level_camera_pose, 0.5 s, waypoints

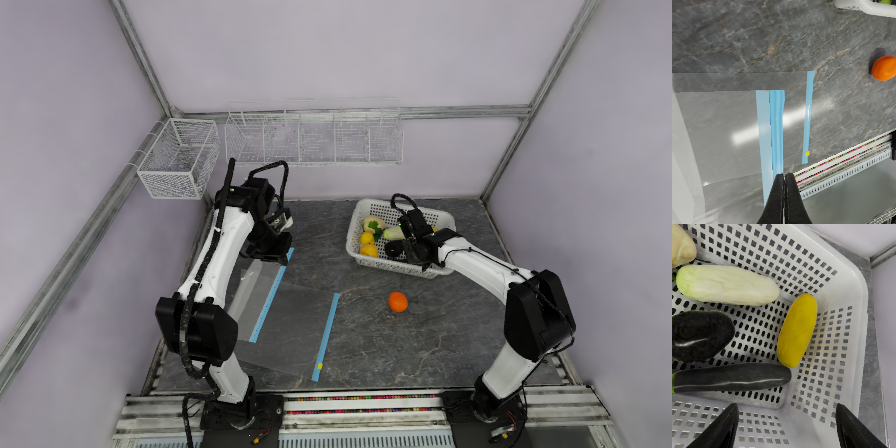R 280 747 533, 32 75 58, 91 -42 4, 71. L -136 648 416, 28 96 3, 93 -27 -23, 3. Camera 886, 0 77 64, 100 0 0
R570687383532575558591458504071 L466662354528596503593473477003

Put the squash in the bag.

R576691394546561565589462473072 L466662354528596503593473476000
